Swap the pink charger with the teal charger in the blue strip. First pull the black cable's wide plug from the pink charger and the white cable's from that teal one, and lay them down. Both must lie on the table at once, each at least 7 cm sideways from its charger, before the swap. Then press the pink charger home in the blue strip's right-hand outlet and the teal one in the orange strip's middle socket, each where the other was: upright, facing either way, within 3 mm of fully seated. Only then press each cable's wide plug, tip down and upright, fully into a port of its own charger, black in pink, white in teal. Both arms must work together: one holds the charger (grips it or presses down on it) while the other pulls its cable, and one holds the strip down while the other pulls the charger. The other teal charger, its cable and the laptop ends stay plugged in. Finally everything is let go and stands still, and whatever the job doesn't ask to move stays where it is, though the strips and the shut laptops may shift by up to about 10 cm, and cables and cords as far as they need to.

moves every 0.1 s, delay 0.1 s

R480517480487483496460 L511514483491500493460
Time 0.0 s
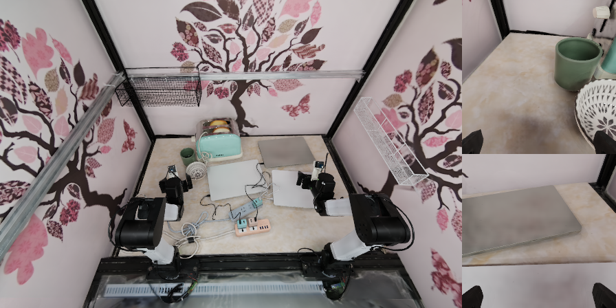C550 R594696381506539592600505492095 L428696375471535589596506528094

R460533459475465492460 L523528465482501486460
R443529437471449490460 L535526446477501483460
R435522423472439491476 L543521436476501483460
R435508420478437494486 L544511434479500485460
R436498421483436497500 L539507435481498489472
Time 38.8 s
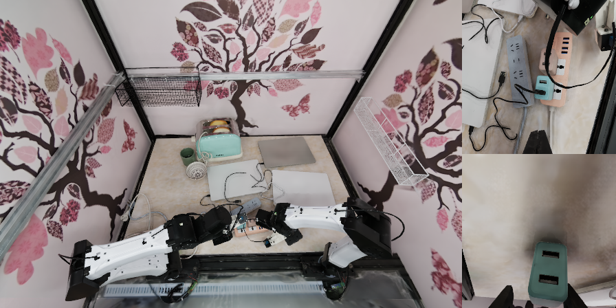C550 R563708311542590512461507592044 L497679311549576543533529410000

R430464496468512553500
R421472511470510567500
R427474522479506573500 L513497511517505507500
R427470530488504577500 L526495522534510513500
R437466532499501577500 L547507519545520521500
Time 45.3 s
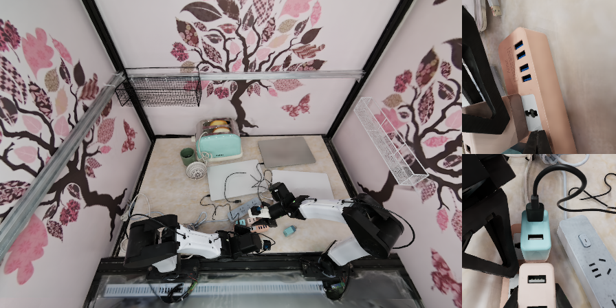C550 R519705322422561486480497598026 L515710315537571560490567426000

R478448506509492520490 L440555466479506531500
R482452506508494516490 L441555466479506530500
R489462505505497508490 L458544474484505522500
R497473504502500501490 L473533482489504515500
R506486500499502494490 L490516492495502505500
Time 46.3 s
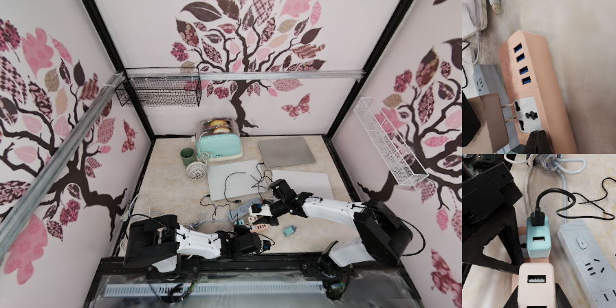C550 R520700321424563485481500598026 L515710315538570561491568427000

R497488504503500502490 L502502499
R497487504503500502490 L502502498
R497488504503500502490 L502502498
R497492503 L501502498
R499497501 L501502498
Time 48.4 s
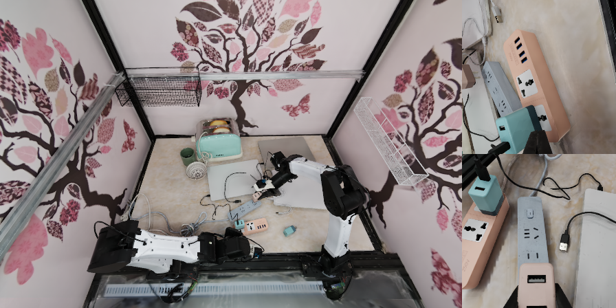C550 R527698348429564469456495590026 L508700307544572553482565426000

R502503491494500501490 L501493503503500499500
R502504492495500501490 L501493503503499498500
R502505493496500500490 L501493503502499498500
R501505495497500500490 L501494503
R501503498 L501495502
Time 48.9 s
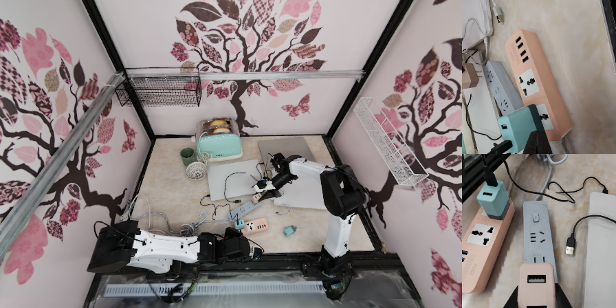C550 R527699346429561466456499590026 L507699307545571555482567428000

L501497502
L501498501
L501498501
L502499500
L502499500
L502499500
L502499500
L502499500
L502499500
hold
L502499500
R498500500 L502499500
R496501500500500499490
R496503500
R498505502
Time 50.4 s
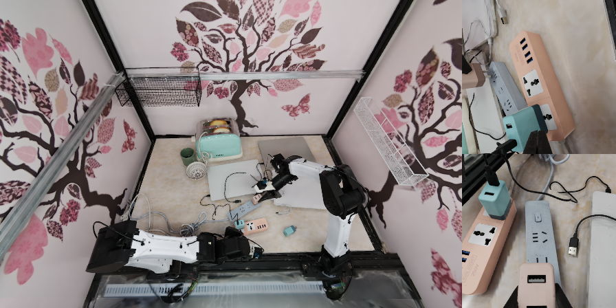C550 R527699346429561465456499590026 L508699308545570555483567428000

R498506502
R498506502
R498505502
R498503502
R498502502
R497502502
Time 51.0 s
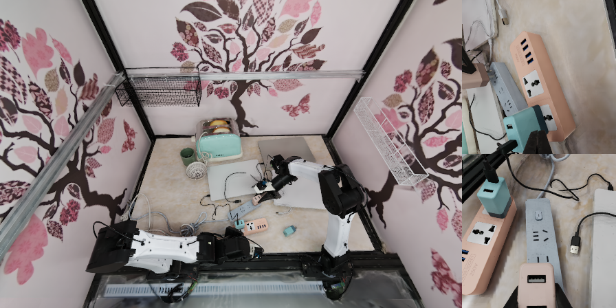C550 R527701345429561465456500590026 L508699308545570555483567428000

R497502502
R498501502
R499501501
hold
hold
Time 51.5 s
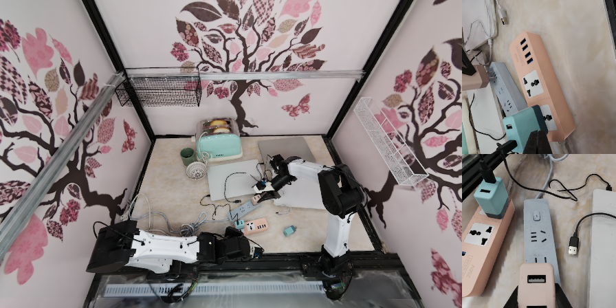C550 R526701346429561465456499590026 L508699308545570555483567428000

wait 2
R500503500
R500505499
R500507499
R500508499
R500507500
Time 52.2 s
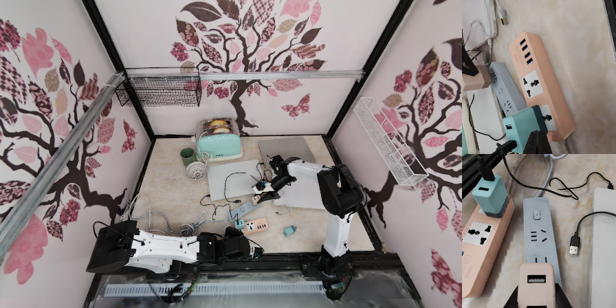C550 R526702345429561465456500590026 L508699307545570555483567428000

R500507501
R506514501502500495490
R511521501503499490490
R518530501504499484490
R525540502505498479490
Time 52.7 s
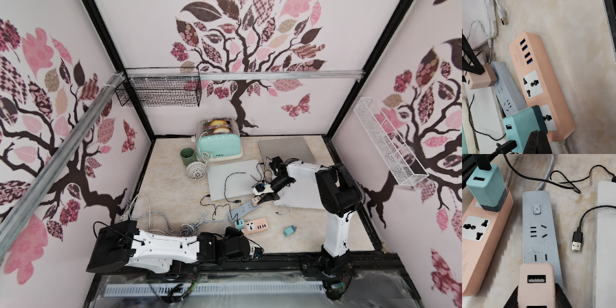C550 R526705346430563466456500590026 L508699307545570555483567428000

R530548503506498475490
R537555503506498472490
R535551503506499473490
R535552503506499474490
R535552502506499474490
R535552503506499474490
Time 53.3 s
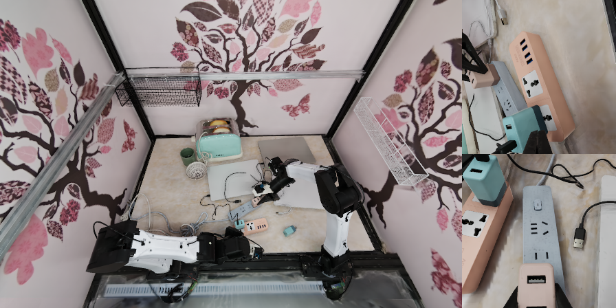C550 R526706346432565466455499589026 L508699307545570555483567428000

R521534502503499485490
R507516500500500496490
R502508500499500500490
R497500499498500504490
R498501500499500503490
hold
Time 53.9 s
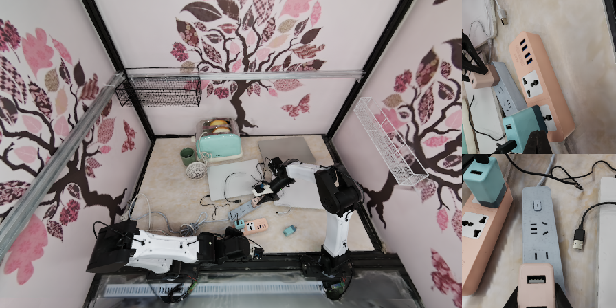C550 R526706346430563466456500590026 L508699307545570555483567428000

hold
hold
hold
hold
hold
hold
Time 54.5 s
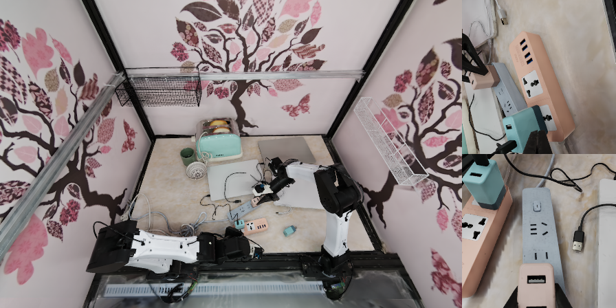C550 R526706346430562466456499590026 L508699307545570555483567428000

R501502500
R501502500
R501502500
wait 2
R501502500500500500539
R501502500500500500539
R501501500500500500531
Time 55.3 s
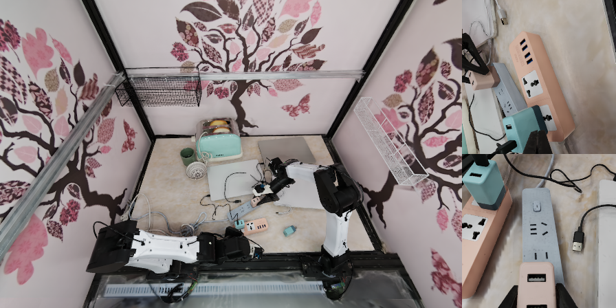C550 R526708345430562465455500590062 L508699307545570555483567428000

R499495501
R499492502
R499492502
R499493502
R504480496497499500500
R510467489494498500500
R520458489493499492500
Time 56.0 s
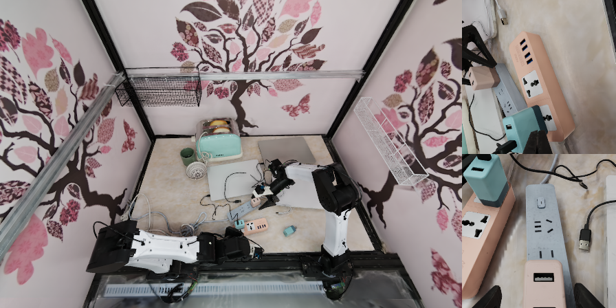C550 R527707344431561462454503589063 L508699307545570555483567428000

R529456490492500485500
R548469479494498462500
R564484465494495441500
R568496462501497429500
R566500468510499425500
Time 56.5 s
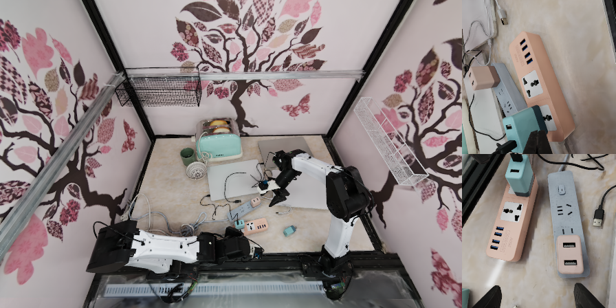C550 R540696339462583460457522587063 L508699307545570555483567428000

R557500475522502432487
R550497482533504439487
R544496479543506450492
R537494478551506459500
R519508480549503478500
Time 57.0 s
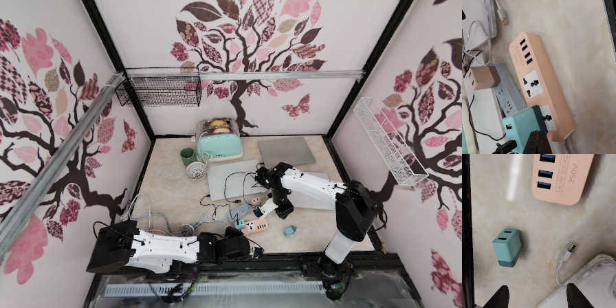C550 R554696323529595494467517593050 L508699307545570555483567428000

R500521486544500495500
R504531486522497498500
R512532483502494494500
R510520492497497495500
R506511496497498496500
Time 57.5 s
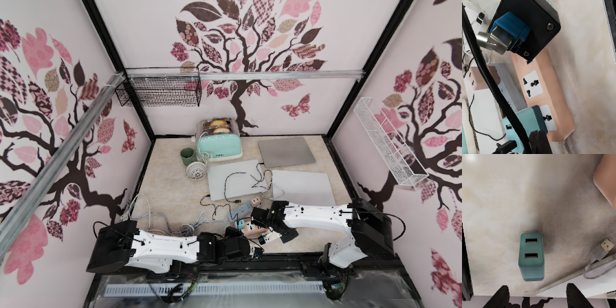C550 R558705313539590518460499592050 L508699307545570555483567428000

R502506500
R502504500
R503503500
R503503500500499497500
R503503500
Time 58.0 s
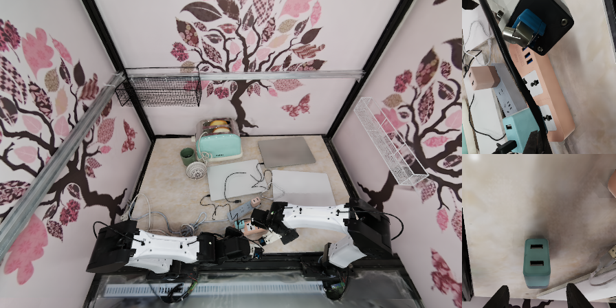C550 R558706313539590518459500591050 L508699307545570555483567428000

R503502501
R502500501
R501499501
hold
hold
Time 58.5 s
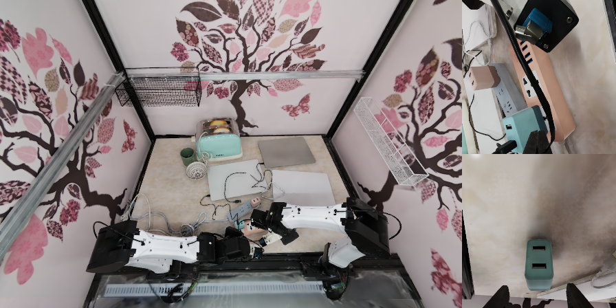C550 R559707313540590517459500591050 L508699307545570555483567428000

hold
hold
hold
R503508502
R505516503501499499500
R506519504
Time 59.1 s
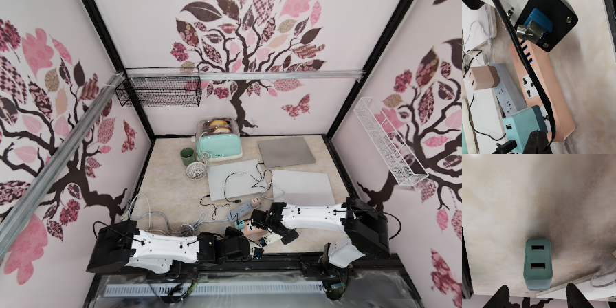C550 R560708313541589518459501591050 L508699307545570555483567428000

R504517505
R501514507
R500512506
R499509505
R498505503
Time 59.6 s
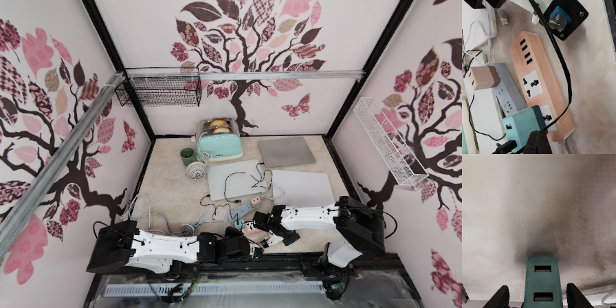C550 R562714314542589519458501591050 L508699307545570555483567428000

R497503503
R499502502
R499501501
hold
hold
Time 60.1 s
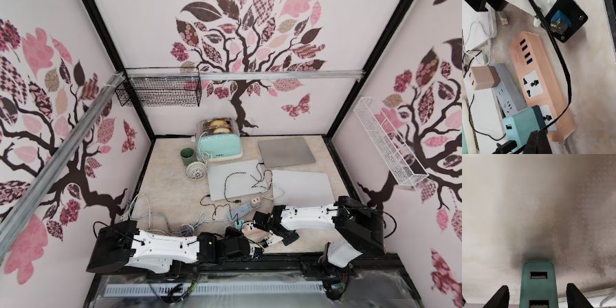C550 R561714314541589520458500591050 L508699307545570555483567428000

R500500501500500500460
R501499501500500499460
R501499500500500499469
R501499500500500500475
R510482493496500495475
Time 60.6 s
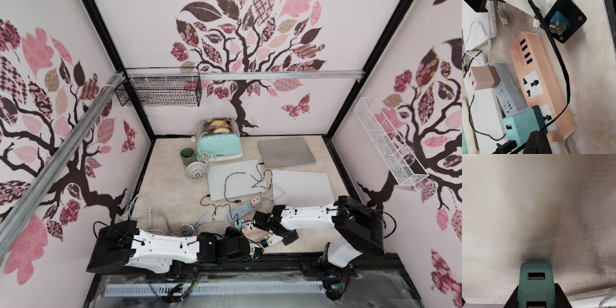C550 R561714314541589520458500591026 L508699307545570555483567428000

R521464486492500490475
R495456482482506508490
R464453481473513528490
R434459492472517550490
R418466499473516561490
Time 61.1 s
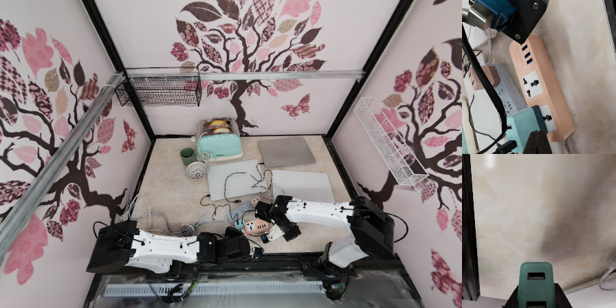C550 R556702314525597500468508594026 L508699307545570555483567428000

R417468505479512566490
R414463513485510570490
R415454518493505574490
R419448519498500577490
R426446515501493575490
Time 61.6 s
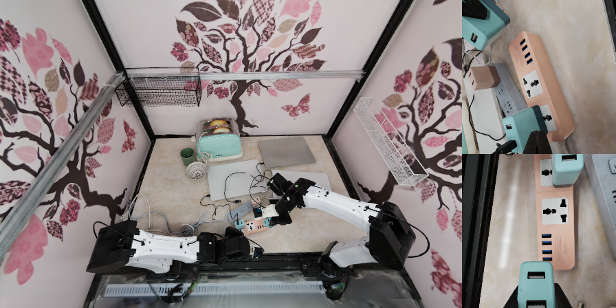C550 R533695319451586484481507598026 L508699307545570555483567428000

R432443514504488574490
R444455514508487562490
R456468514510489549490
R479501504502494524490
R498526495493499504490
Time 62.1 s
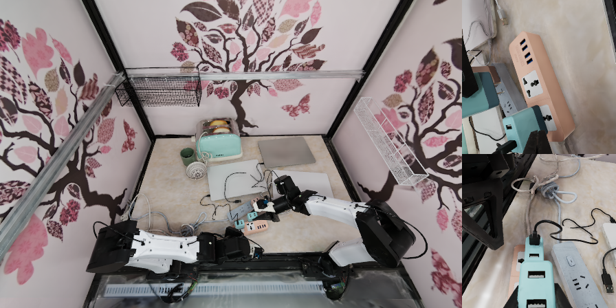C550 R518694323413545481475494597026 L508699307545570555483567428000

R502518494493500499490
R500506496496500500490
R496493500500499503490
R495490501501499504490
R495490501501499504490
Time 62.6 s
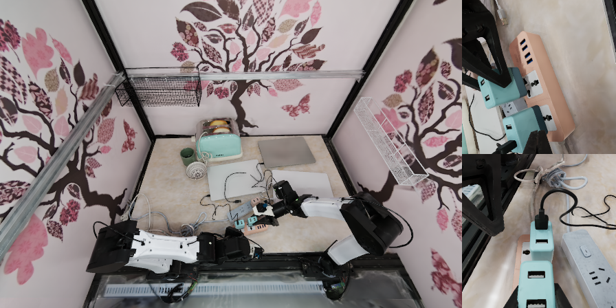C550 R520701321415548478476501597026 L508699307545570555483567428000

R495490501501499504490
R495490501501499504490
R495490501501499504490
R496491501501499504490
R497492501501499503490
R498493501
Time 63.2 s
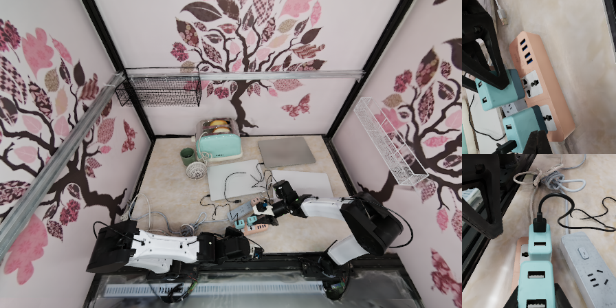C550 R519700321414546478476501597026 L508699307545570555483567428000

R498495501
R499497501
hold
hold
hold
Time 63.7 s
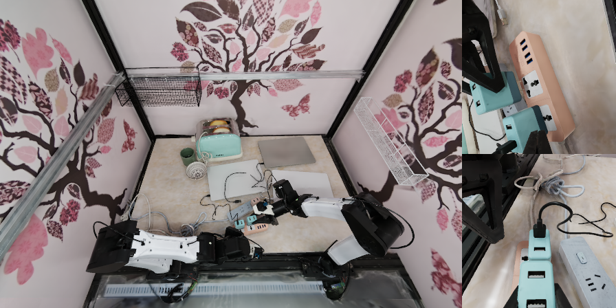C550 R519699321414545478475500597026 L508699307545570555483567428000

R498499501
R496498500501501500490
R497501500
R498505500
R499508500
R501510499
R501511498499501497490
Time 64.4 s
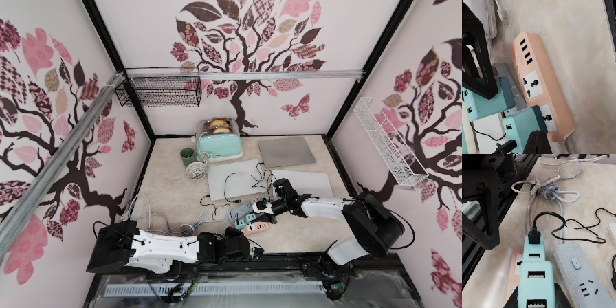C550 R517697322412544480476497597026 L508699307545570555483567428000

R502512497498501497490
R502513496498501496490
R502513496498501496490
R503513496498501496490
R503513497498501496490
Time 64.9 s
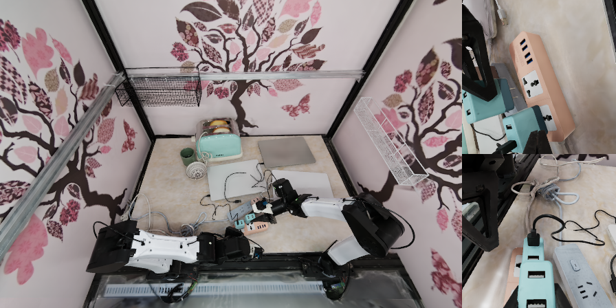C550 R517697322412544479476497597026 L508699307545570555483567428000

R503511498498501497490
R502506499
R501502499
hold
hold
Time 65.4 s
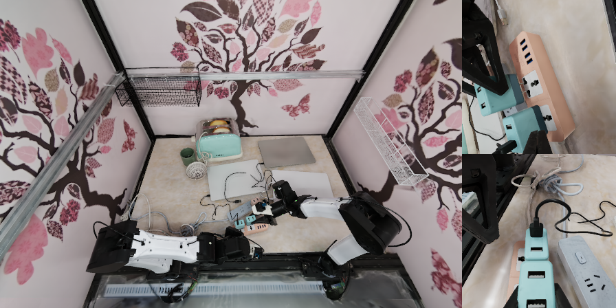C550 R518700322414546480477499597026 L508699307545570555483567428000

hold
R500501500
R500503500
R500505500
R500507500
R500508500
R499507500
R505516499498502495490
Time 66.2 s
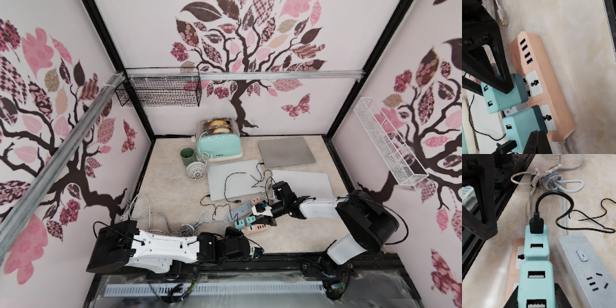C550 R518702321414546480477499597026 L508699307545570555483567428000

R511524498496504489490
R519537496494507482490
R527549493491509475490
R534558490490510471490
R542567487488512466490
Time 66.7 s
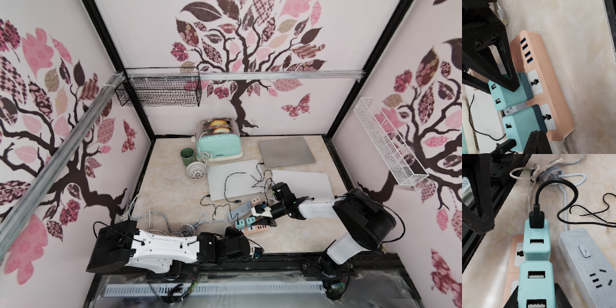C550 R518705321415549480478500597026 L508699307545570555483567428000

R541563487489511467490
R541563487489511467490
R541562487489511468490
R540561487489511468490
R524539493494507481490
R507516499498502495490
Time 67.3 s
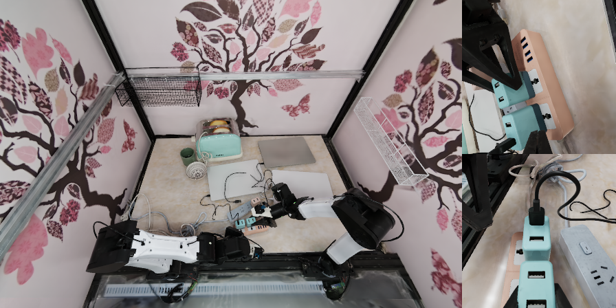C550 R518705321415548481478500598026 L508699307545570555483567428000

R502508500499500500490
R497500500500498504490
hold
hold
R500502500
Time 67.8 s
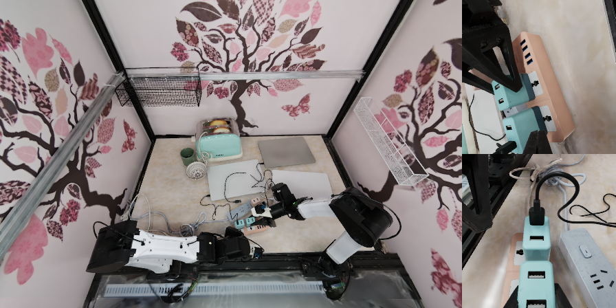C550 R518705322413546480477499597026 L508699307545570555483567428000

hold
R501502500
R501502500
R501502500
R501502499
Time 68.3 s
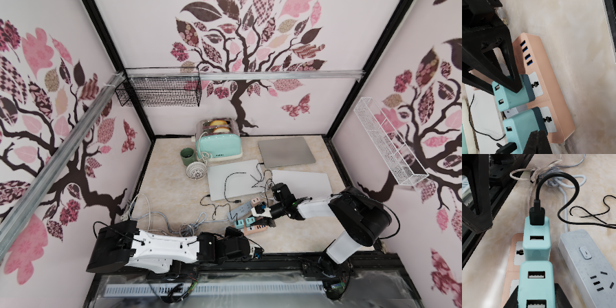C550 R517705322413545479476499597026 L508699307545570555483567428000

R501502499
R501502499
R501502499
R501502499
R501502499
R501502499500500499539
R501502499500500499539
R501501500500500499531
R500497502
R499495502
R498495503503500502500
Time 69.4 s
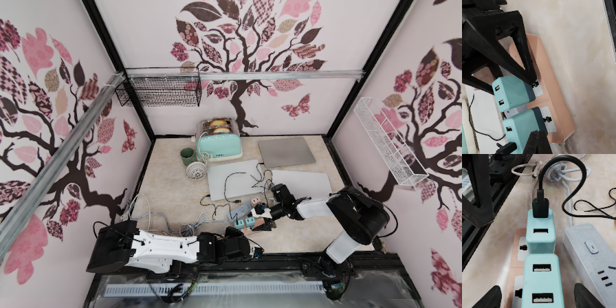C550 R518707321414547478476502597063 L508699307545570555483567428000

R498494503503500502500
R507487493497498500500
R516480483492495497500
R526478485489500488500
R533479492486505479500
R529486506489509457500
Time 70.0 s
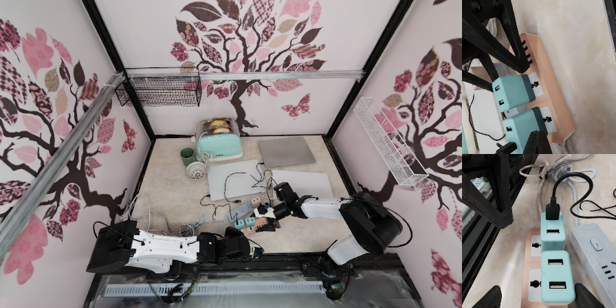C550 R523700319418551476477508597063 L508699307545570555483567428000

R525493517491511438500
R517496531500510428500
R517503537505510424500
R514512536510507430472
R509512535513502437472
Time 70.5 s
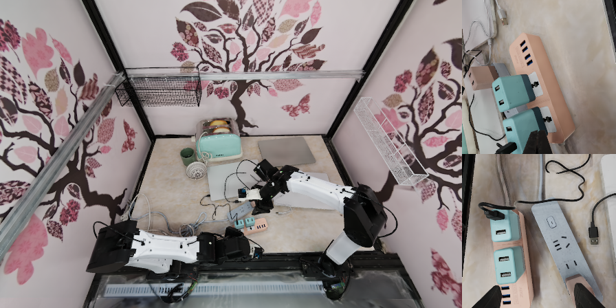C550 R518693336467594489492509599051 L508699307545570555483567428000

R505511532516497442484
R502508533518494444500
R494518531518495455500
R487528528517496465500
R487537514509498480500
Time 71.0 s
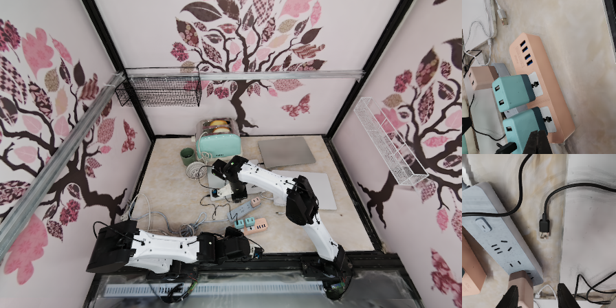C550 R505700350519597512484491598035 L508699307545570555483567428000

R484542502501500492500
R494529495498501496500
R496515498
R497506499
R498504498
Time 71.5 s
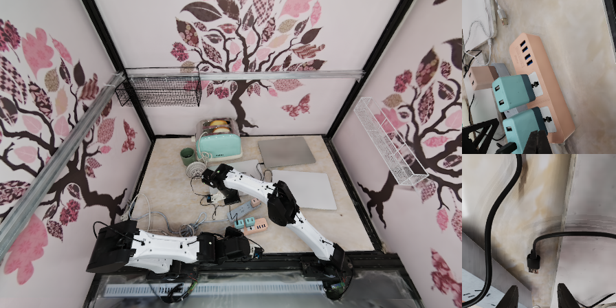C550 R502709352525596514482490598035 L508699307545570555483567428000

R499504498
R499504497
R499504497
R500505497
R502505497
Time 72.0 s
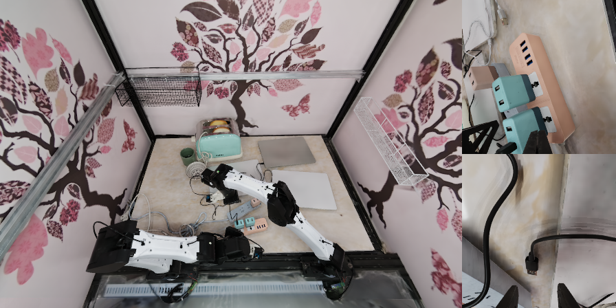C550 R501710352524596515483489598035 L508699307545570555483567428000

R503503498
R503500498
R503500499
R502500499
hold
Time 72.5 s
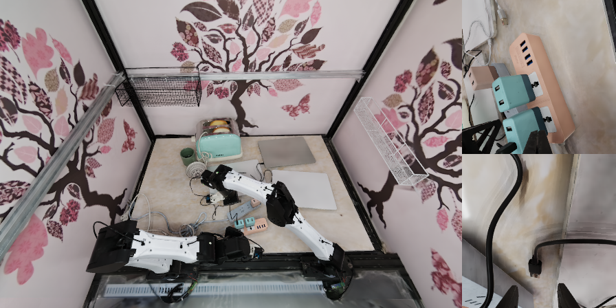C550 R501710351526596514483490598035 L508699307545570555483567428000

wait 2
R500507507507502499500
R500514513513505498500
R501518509511503498500
R499517505506500500500
R502513502502499499500
